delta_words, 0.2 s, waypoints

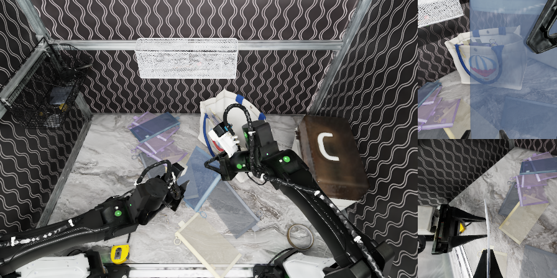R 2 585 378, -82 52 25, 50 42 76, 2. L -84 664 369, 47 43 77, 79 17 -58, 33. Camera 885, 0 78 63, 100 0 0

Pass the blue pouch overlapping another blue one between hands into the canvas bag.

R right 6 up 23 away 5 tipaway 2 cw 2 tipright 2 close 2 L left 16 up 7 near 16 tipleft 1 close 1
